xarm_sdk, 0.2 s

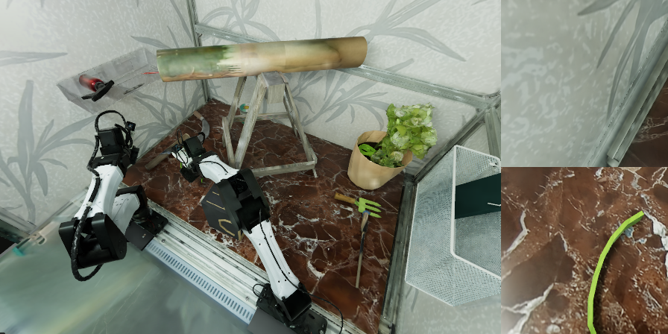R 232 270 51, 7 65 -76, 99 -10 0, 29. L 144 497 150, 42 74 -53, 50 -68 -54, 22. Camera -117 -236 782, 54 32 -78, 51 -86 0
right.set_servo_cartesian([232.3, 270.0, 51.0, -180.0, -40.6, 84.0])
right.set_gripper_position(264)
left.set_servo_cartesian([144.1, 496.8, 150.4, -134.6, -40.8, 3.0])
left.set_gripper_position(200)

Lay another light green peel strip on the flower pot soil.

right.set_servo_cartesian([234.7, 281.5, 28.6, -179.6, -40.3, 86.2])
right.set_gripper_position(273)
left.set_servo_cartesian([144.1, 496.8, 150.2, -134.6, -40.8, 2.9])
